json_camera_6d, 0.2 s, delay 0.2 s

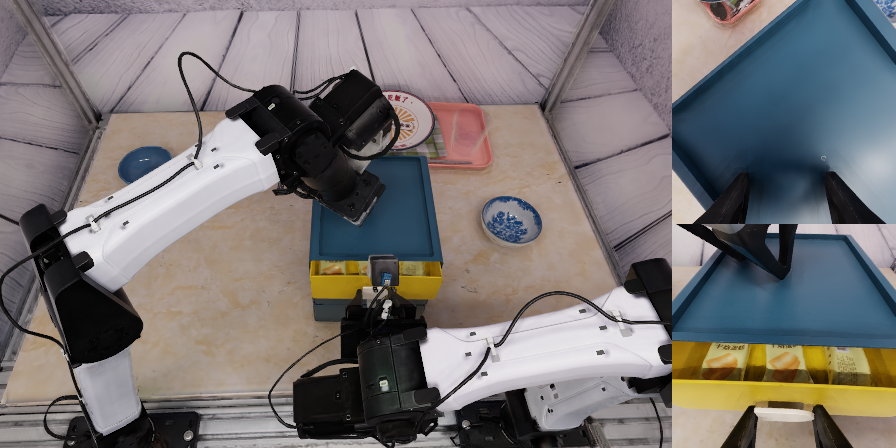R 56 104 603, -2 -48 88, 100 -2 1, 37. L 24 -38 650, 27 21 94, 79 50 -34, 53. Camera 747, 0 -57 -82
{"right": {"position": [0.056, 0.104, 0.603], "rotation": [-0.011, -0.875, -0.484, 1.000, -0.018, 0.011], "gripper": 0.037}, "left": {"position": [0.024, -0.038, 0.650], "rotation": [0.541, -0.840, 0.028, 0.795, 0.500, -0.344], "gripper": 0.053}}

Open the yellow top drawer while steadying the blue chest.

{"right": {"position": [0.059, 0.147, 0.571], "rotation": [-0.047, -0.958, -0.283, 0.998, -0.058, 0.029], "gripper": 0.033}, "left": {"position": [0.023, -0.031, 0.658], "rotation": [0.552, -0.831, 0.062, 0.794, 0.503, -0.341], "gripper": 0.052}}
